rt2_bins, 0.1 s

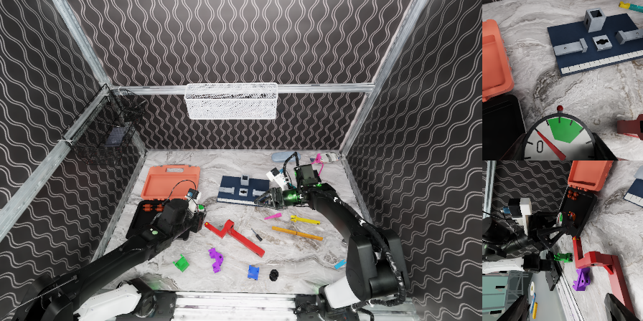R 295 -89 208, 1 94 -34, 37 -32 -87, 69. L 294 153 130, 71 -27 -65, -35 -94 1, 55. Camera -82 -44 870, 66 4 -75, 3 -100 -3

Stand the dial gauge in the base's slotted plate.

0 128 135 128 128 131 133 69 127 118 133 126 122 119 216
